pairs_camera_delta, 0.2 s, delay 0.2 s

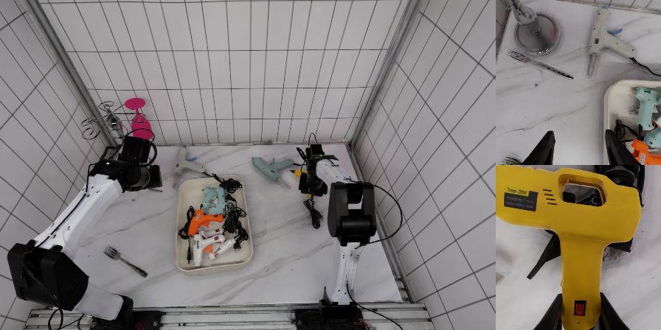R 250 110 1024, 7 47 88, 97 16 -17, 33. L -324 49 849, -10 12 99, 98 -14 11, 51. Camera 891, -1 -65 -76

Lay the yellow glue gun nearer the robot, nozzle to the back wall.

R: position x=-4 y=-9 z=+2 rotation rx=+1.8 ry=-1.1 rz=-0.4 grip=-33 | L: grip=+1
